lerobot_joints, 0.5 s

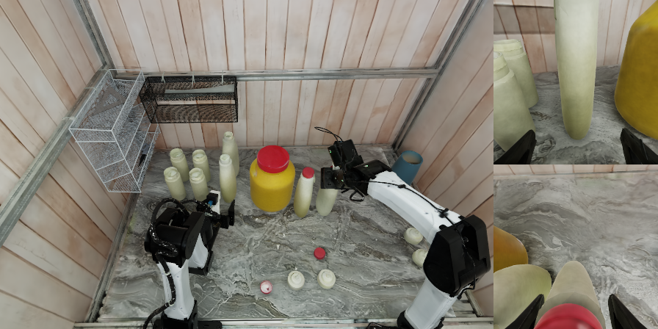R joints 26 102 88 -41 14 20, 434 -149 182, 59 1 -80, 1 -100 -1, 64. L joints -8 112 19 87 3 1, 401 235 91, 97 -20 -11, -20 -98 0, 84. Camera -139 101 911, 66 4 -75, 3 -100 -3
{"right_j1.pos": 25.5, "right_j2.pos": 101.8, "right_j3.pos": 87.5, "right_j4.pos": -41.0, "right_j5.pos": 14.5, "right_j6.pos": 19.9, "right_grip.pos": 69, "left_j1.pos": -8.3, "left_j2.pos": 111.7, "left_j3.pos": 18.9, "left_j4.pos": 86.5, "left_j5.pos": 2.7, "left_j6.pos": 0.6, "left_grip.pos": 90}

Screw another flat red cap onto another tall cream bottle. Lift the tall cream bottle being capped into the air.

{"right_j1.pos": 27.6, "right_j2.pos": 97.0, "right_j3.pos": 94.6, "right_j4.pos": -56.1, "right_j5.pos": 14.9, "right_j6.pos": 17.9, "right_grip.pos": 69, "left_j1.pos": -8.3, "left_j2.pos": 111.7, "left_j3.pos": 18.9, "left_j4.pos": 86.5, "left_j5.pos": 2.7, "left_j6.pos": 0.6, "left_grip.pos": 89}
